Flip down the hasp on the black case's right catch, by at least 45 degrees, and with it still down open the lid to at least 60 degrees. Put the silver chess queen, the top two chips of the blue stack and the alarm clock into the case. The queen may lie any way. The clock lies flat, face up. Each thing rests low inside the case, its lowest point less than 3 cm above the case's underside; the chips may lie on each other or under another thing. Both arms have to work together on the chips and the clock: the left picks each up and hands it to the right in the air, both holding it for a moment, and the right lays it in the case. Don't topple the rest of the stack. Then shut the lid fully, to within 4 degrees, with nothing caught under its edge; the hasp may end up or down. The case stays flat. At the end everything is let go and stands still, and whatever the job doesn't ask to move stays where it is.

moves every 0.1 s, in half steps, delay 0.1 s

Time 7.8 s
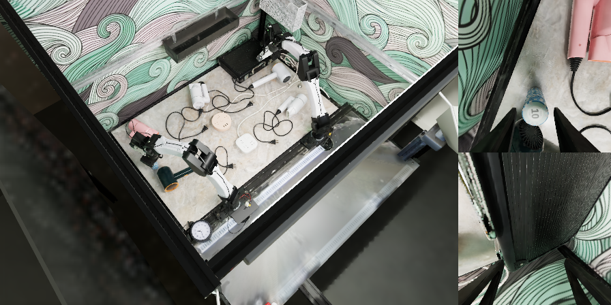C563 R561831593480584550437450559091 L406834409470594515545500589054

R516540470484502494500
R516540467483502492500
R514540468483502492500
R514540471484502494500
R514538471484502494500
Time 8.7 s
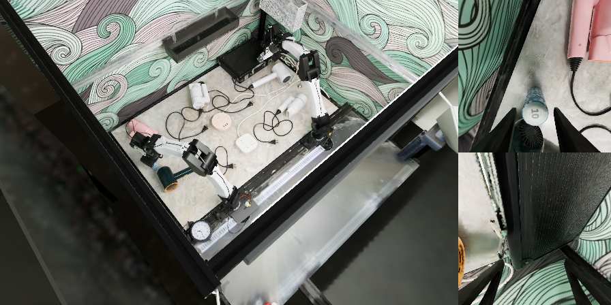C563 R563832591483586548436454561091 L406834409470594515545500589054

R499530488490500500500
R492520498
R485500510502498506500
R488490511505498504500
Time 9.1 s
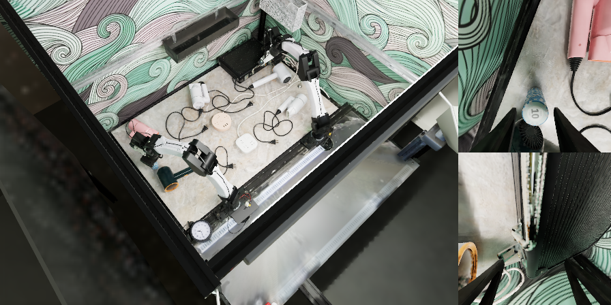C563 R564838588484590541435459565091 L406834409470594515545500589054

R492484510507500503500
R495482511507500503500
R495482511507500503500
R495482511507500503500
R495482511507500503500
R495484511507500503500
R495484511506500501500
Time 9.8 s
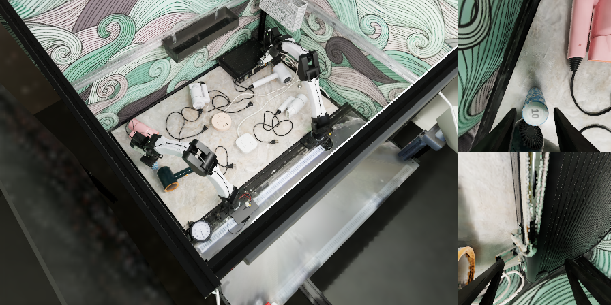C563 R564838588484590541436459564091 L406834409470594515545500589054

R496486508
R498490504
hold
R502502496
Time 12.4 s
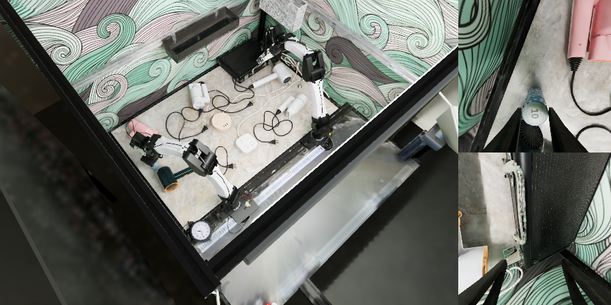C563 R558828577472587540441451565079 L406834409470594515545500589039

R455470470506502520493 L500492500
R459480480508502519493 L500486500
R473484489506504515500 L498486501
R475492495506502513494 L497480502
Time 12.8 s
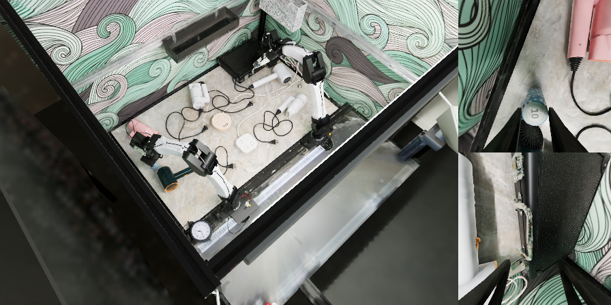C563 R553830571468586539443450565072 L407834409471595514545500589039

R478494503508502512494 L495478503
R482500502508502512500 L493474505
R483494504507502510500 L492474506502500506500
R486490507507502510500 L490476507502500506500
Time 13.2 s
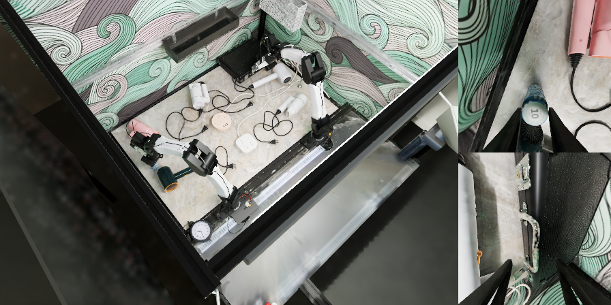C563 R551834570467586539444449565067 L408834408473595514545500589039

R487486509507500510500 L489478505502500506500
R490494507506500508500 L487478506503500508500
R492492506505500507500 L487478506503500508500
R492494506505500507500 L487478506503500508500
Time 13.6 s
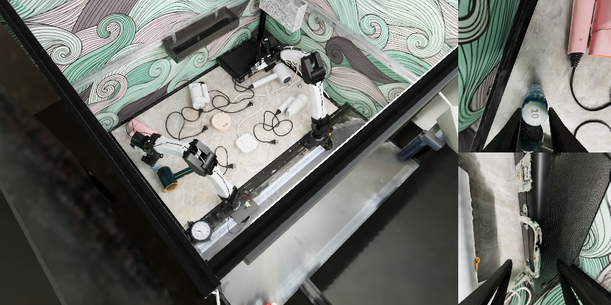C563 R551835570466585541444447564067 L408834408473595513545500589039

R490496507505500507500 L487478506503500508500
R492502506505500507500 L489482505502500506500
R492498506503500505500 L493488505
R492494506502500506500 L497494502
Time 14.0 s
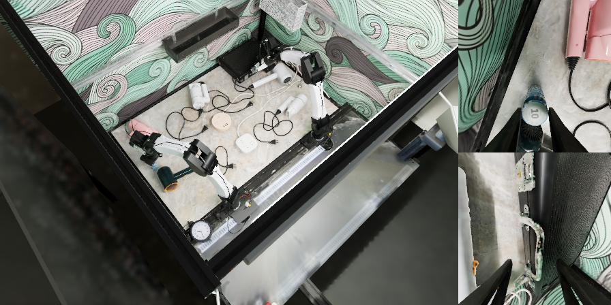C563 R550836570466584541445446564067 L406831409471595515545500589039

R492490506502500506500
R492490506502500506500
R492492506502500506500
R492492506502500506500
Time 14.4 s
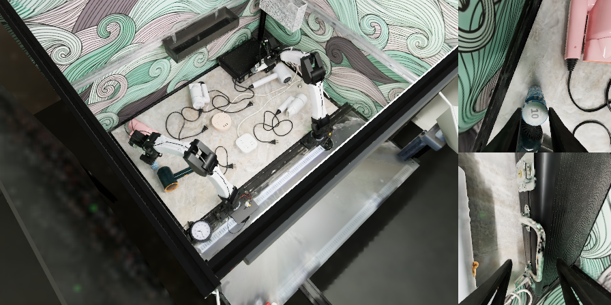C563 R550836570466584542445446564067 L406831409471594515545500589039

R492492503
R494494502
R497494502
R498496501
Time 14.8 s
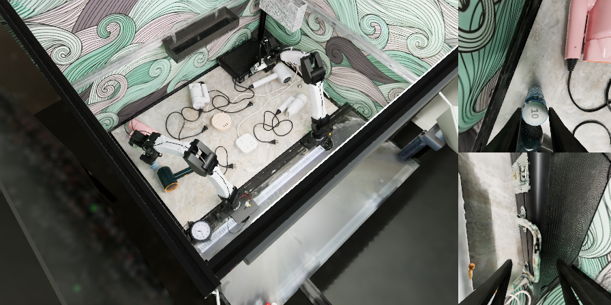C563 R549836571464583542446445563067 L406831409471594515545500589039

hold
R501496502500500500495
hold
hold
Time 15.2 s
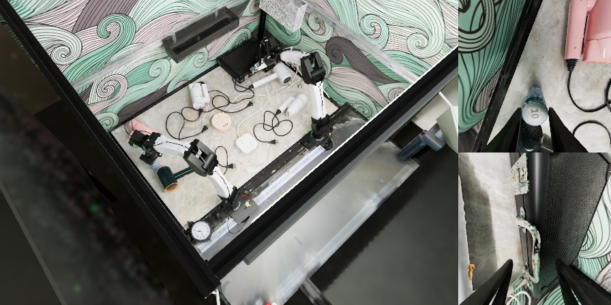C563 R549836571463583542446445563062 L406831409470594515545500589039

hold
hold
hold
R501498502502500499460 L510474508500510500500
R500498500502500499460 L520448515500520500500
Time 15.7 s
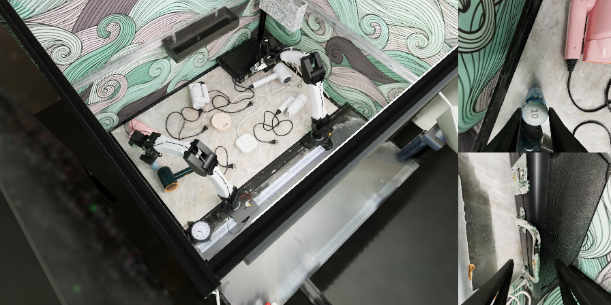C563 R549836571463583542446445563044 L406831409470594515545500589039

R500498500502500499460 L525430519502526499500
R501478502504500502477 L543434538503534501500
R503458501505500504489 L565454552506540498500
R503450498506500505492 L574480551504538495500
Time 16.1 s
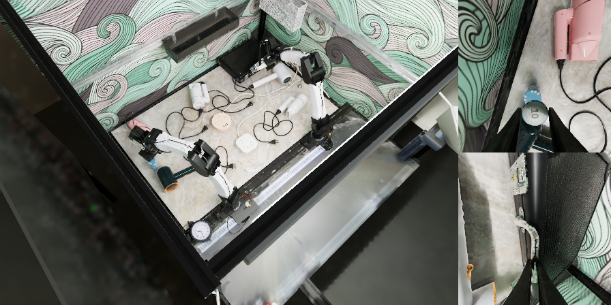C563 R549835571463583542446444563009 L409820413468593520556502583039

R501426497512500511491 L580496552504540492500
R501402497520500515491 L583506550502540492500
R499394498521500517491 L577508549502538492500
R496394501526500521491 L582504555503538493500
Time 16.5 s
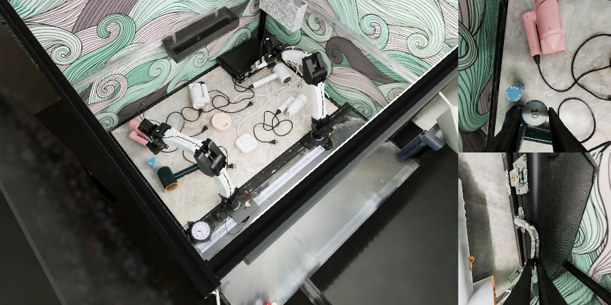C563 R549827571460579546449439560009 L420818421473593526571500571039

R492402506529500524491 L580500556505540494500
R493416507528500522491 L577502552505538494500
R487412514530498526491 L576500554505538494500
R480398521534498528491 L577500556505540494500
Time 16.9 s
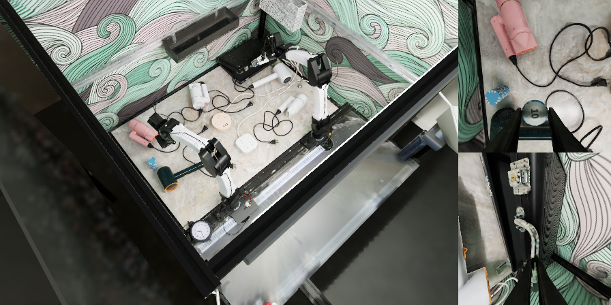C563 R549818571455572553454430555009 L430817429479592532582499557039

R477394523535498529491 L575500553505538494500
R472386529540498533491 L580500552505538494500
R466382535542498537491 L581500554505538494500
R466388535542498537491 L577500552504536495500
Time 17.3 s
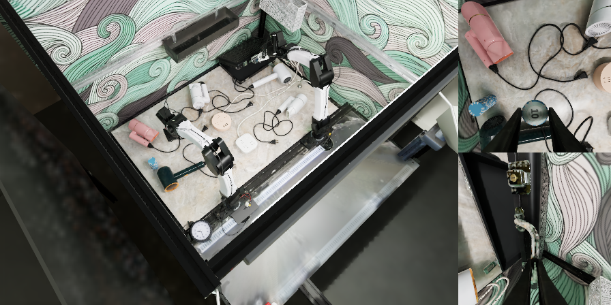C563 R546810573449561560461421547009 L441815438485591538591498541039

R462390543545498537491 L580500552504538495500
R459392546546498539491 L580500552505540497500
R460400544542498537491 L575498548507538495500
R458410548542500537491 L577496552507538495500
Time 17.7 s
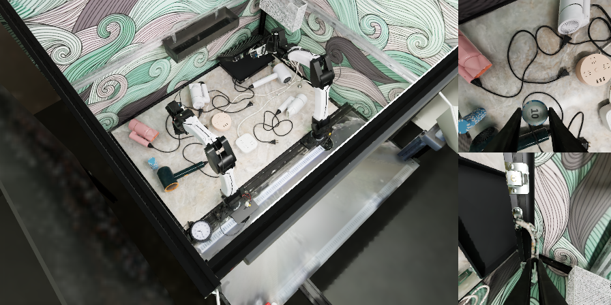C563 R542799578442545568471411534009 L452815446492591541597498524039

R454418553542500537491 L578492553507540495500
R454422556541500535491 L573492554507538495500
R452430560539502536491 L574490558507540495500
R450440561538502534491 L575492560507540495500
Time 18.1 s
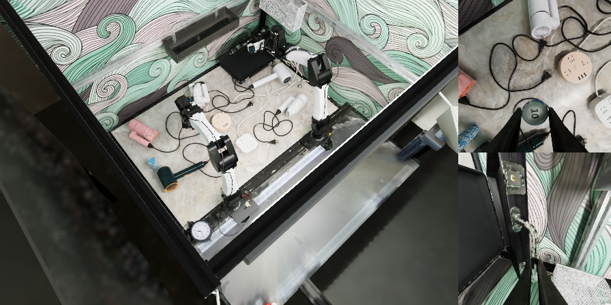C563 R537791585437526573483404520009 L462812454499589545600498506039

R454448556537502533491 L572502555503538493500
R454460556534502532491 L576512557500538493500
R455468555534502532491 L577516556499540491500
R458474551532502529491 L573514554499538491500
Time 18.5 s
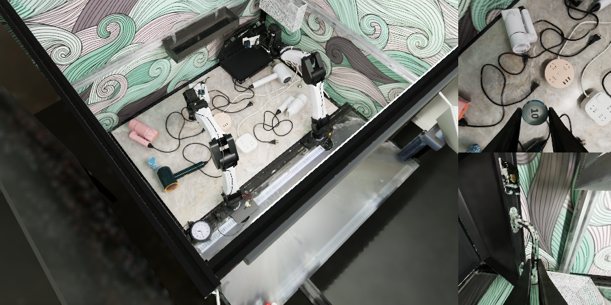C563 R529786594434506575496400505009 L472810462506588548599500488039

R461482549529502528491 L578510553500540493500
R463488545528502527491 L579510555500540493500
R467492540526502523491 L576512550497538492500
R472496534522502521491 L578514550497540492500
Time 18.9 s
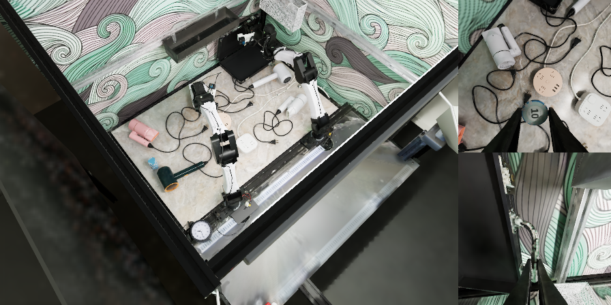C563 R522785602434489575507401492009 L483808471514586549595501470039

R477500530520502518491 L580516549497540492500
R481500525517502517491 L578518546497538492500
R489500515512504514491 L581518546497540492500
R496498505508504509491 L583518547495542493500
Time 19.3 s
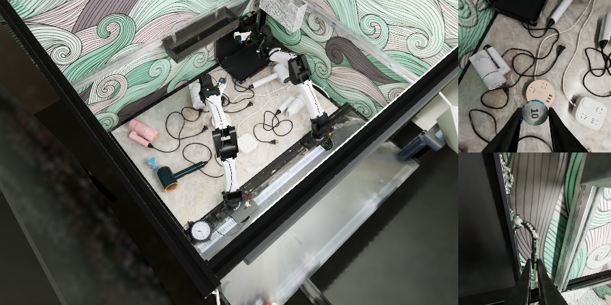C563 R519785606435481573513402486009 L493806480522585547589503454039

R499496503507502507491 L578518543495540493500
R498496501506502508540 L559524525493528493500
R498496501506502508540 L537530504490518490500
R500498500505502507540 L520530494489510491500
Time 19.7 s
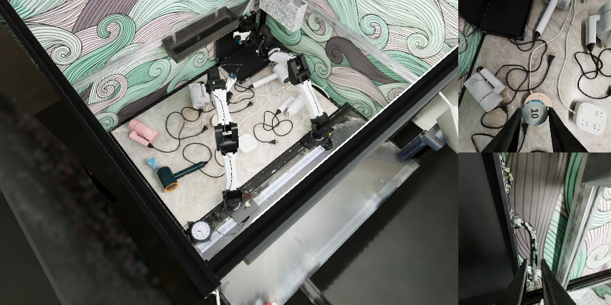C563 R519784606435479573514402485047 L501805486528585545581505442039

R498504501503502505513 L515528497492508491500
R498508501503502505506 L514526500492506491500
R498510501 L513526501492504491500
R499508503 L510524500493504493500
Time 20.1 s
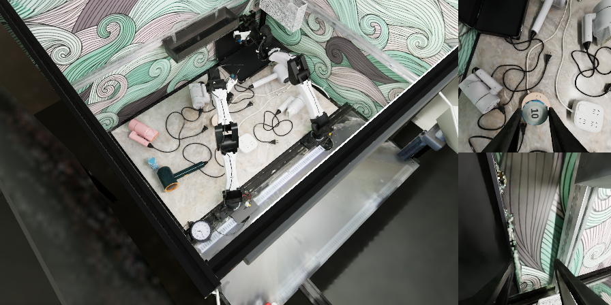C563 R519783606436477573515403483059 L502807485530585543580502440039

R499508503 L507516500495502496500
R515504475497498499500 L504506499
R531500450495494496500
R547498427494490495500
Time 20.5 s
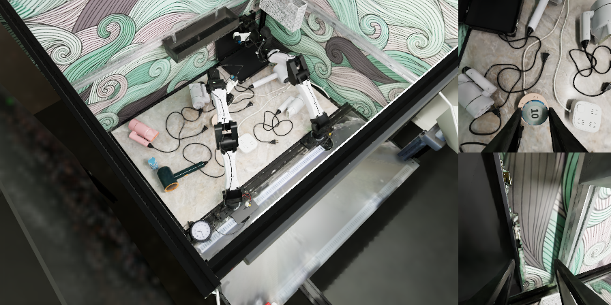C563 R520791605435481574514402487059 L503809485532585541579499439039

R537452438503490501500
R542410430511488505500
R544408423512486504500
R552436410507484500500
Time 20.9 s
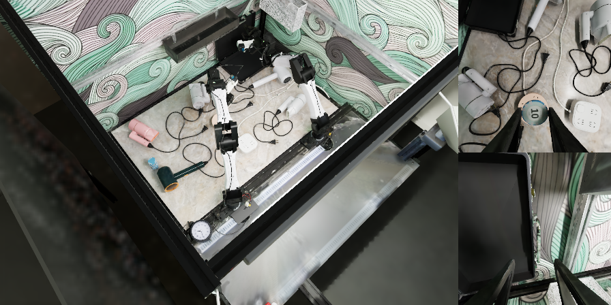C563 R524791594432485572512401491059 L503809485532585541579499439039

R542450406506478498500
R536464405505476497500
R530470409504474495500
R516476404504472492500
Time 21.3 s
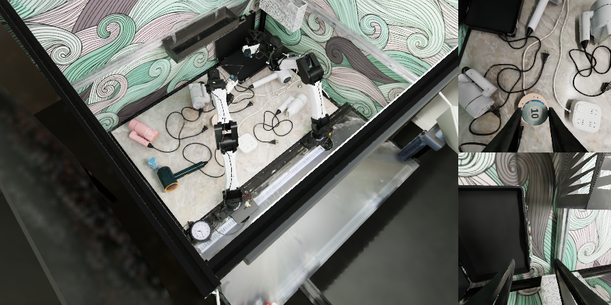C563 R529790581425488565510401493059 L503809485532585541579499439039

R505480402506468491500
R500484401506466491500
R496490399508464490500
R492496394509464489500
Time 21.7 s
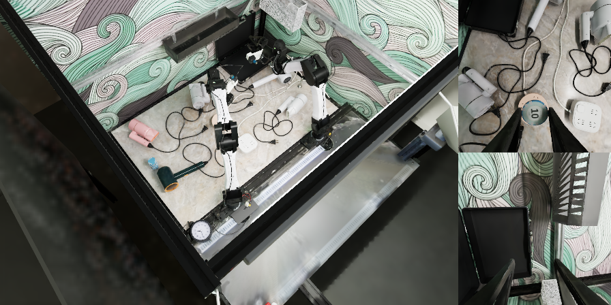C563 R529791569416491554508400495059 L503809485532585541579499439039

R487498390509462489500
R485498387509460489500
R485496387509460489500
R489498389509462489500
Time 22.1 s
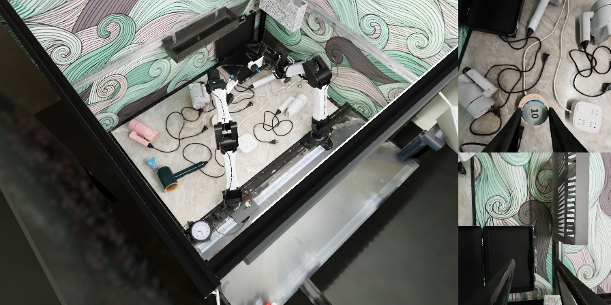C563 R526794555408495538503400495059 L503809485532585541579499439039

R491502388508462487500
R491508388507462485500
R493514391505462487500
R492518389504462485500
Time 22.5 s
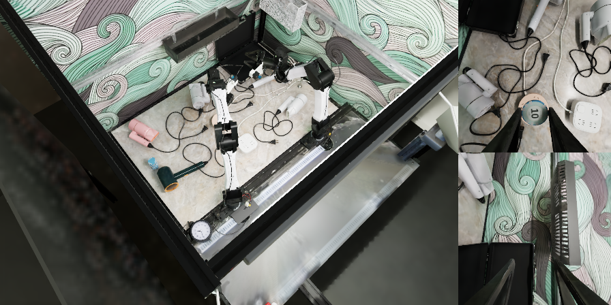C563 R523794541402498522500400492059 L503809485532585541579499439039

R493522388503462483500
R494522390503462483500
R496520389503462483500
R499524389501462484500
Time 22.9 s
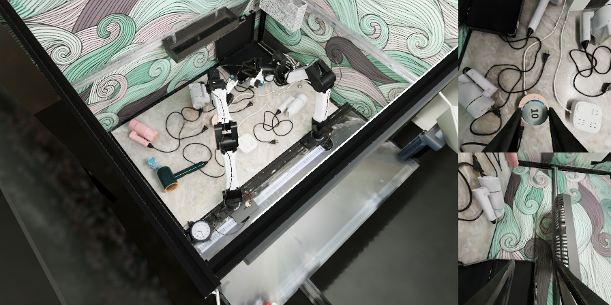C563 R519797527400504505496401490059 L503809485532585541579499439039

R500526391501462484500
R502528390501462484495
R503528391500462483495
R505526395501464484500
